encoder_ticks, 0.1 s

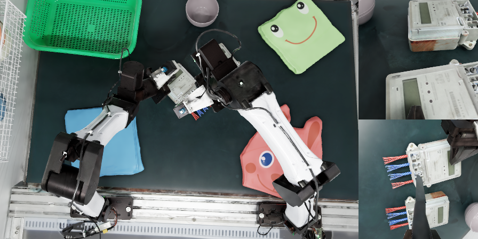R joints 38 125 134 -84 -2 -86, 358 -7 208, 17 18 -97, 79 56 24, 18. L joints -16 112 56 15 31 26, 429 97 63, 48 -67 -56, -82 -58 -2, 0. Camera 175 59 940, 13 1 -99, 4 -100 0
2483,3467,3568,1090,2027,1070,18,1870,3319,2680,2221,2399,2340,0

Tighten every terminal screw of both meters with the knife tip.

2477,3477,3575,1087,2020,1316,0,1870,3323,2681,2198,2396,2343,0
